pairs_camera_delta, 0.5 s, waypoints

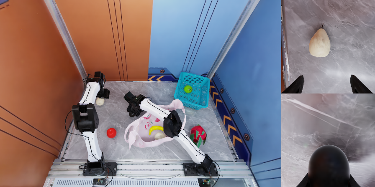R -60 152 997, -19 43 88, 88 47 -4, 47. L -299 29 962, -16 40 90, 99 3 16, 80. Camera 905, 1 -63 -78

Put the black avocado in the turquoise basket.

R: position x=+39 y=-47 z=-38 rotation rx=+0.8 ry=+1.1 rz=-0.8 grip=-6 | L: position x=+0 y=+3 z=+2 rotation rx=-0.5 ry=+0.0 rz=-0.1 grip=+1
